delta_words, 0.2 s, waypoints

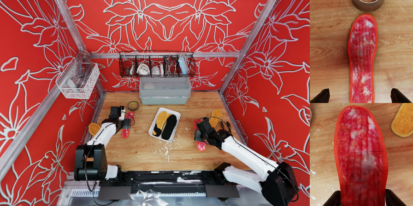R 305 785 373, 6 86 51, 99 3 -17, 58. L -231 789 472, 1 85 53, 100 2 -6, 80. Camera 886, 0 77 64, 100 0 0

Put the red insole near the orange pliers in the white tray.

R left 63 up 2 away 30 tipaway 1 cw 8 tipright 1 close 12 L right 2 down 3 near 7 tipnear 1 cw 1 tipright 1
